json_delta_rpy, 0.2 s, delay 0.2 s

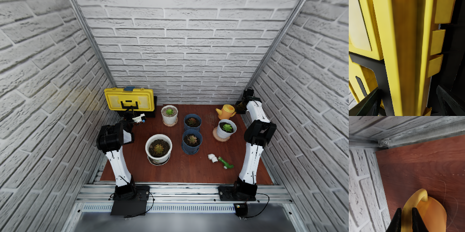R 576 -475 116, 46 -19 -87, -87 11 -48, 17. L 527 389 160, 99 -2 15, 15 0 -99, 71. Camera -52 65 802, 63 -1 -78, 0 -100 1

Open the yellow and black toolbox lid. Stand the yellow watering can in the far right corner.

{"right": {"position": {"x": 0.0, "y": 0.3, "z": 0.1}, "rotation": {"roll": -0.1, "pitch": 0.1, "yaw": -0.2}, "grip": 0.00}, "left": {"grip": 0.74}}
